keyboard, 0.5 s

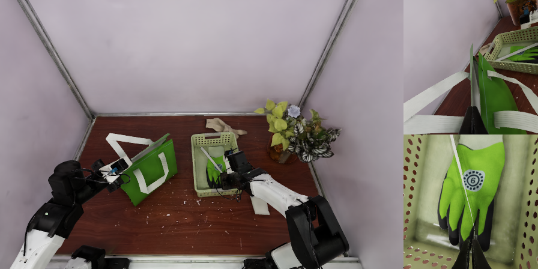R 97 820 423, -25 86 43, 96 17 22, 1. L -249 597 373, 53 29 80, 55 59 -59, 0. Camera 885, -1 77 63, 100 1 0

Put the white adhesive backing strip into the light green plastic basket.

R> w1 z16 L> z17
